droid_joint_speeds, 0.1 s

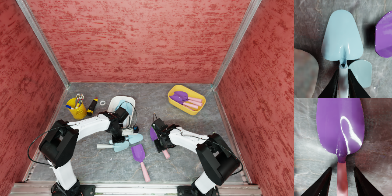R joints 36 92 49 -38 2 13, 236 -141 14, 15 5 -99, 40 -92 1, 48. L joints -33 105 66 -44 8 45, 273 94 23, 2 -18 -98, -98 -18 1, 20. Camera -118 -45 892, 63 0 -78, 1 -100 1

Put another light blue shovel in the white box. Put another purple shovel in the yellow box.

[0.01, -0.01, -0.03, 0.06, 0.02, 0.00, 0.94, 0.04, -0.04, 0.09, -0.13, 0.00, 0.02, 1.00]
